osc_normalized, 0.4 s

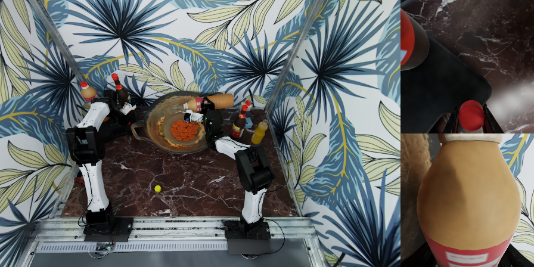R 533 -101 256, 99 16 -2, 2 4 100, 66. L 518 329 95, 30 -20 -93, -47 -88 4, 27. Camera -128 -67 902, 59 -2 -81, 2 -100 4

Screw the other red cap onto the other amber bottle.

[-0.002, -0.001, 0.001, -0.005, -0.006, -0.004, 0.44, 0.001, 0.001, -0.003, -0.001, -0.004, 0.001, 1.00]
